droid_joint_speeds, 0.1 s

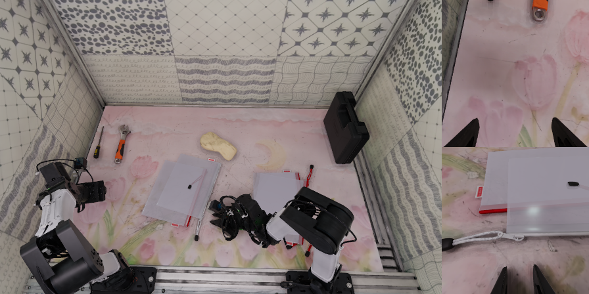R joints 52 106 26 44 -19 -13, 199 27 13, 24 80 -55, 96 -29 -1, 23. L joints 37 75 44 -32 12 24, 259 451 91, 48 7 -87, 17 -99 1, 74. Camera -122 -17 946, 56 3 -83, 3 -100 -1

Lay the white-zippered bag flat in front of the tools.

[0.04, 0.05, 0.03, 0.03, 0.03, 0.03, 0.74, 0.00, 0.00, 0.00, 0.00, 0.00, 0.00, 0.22]
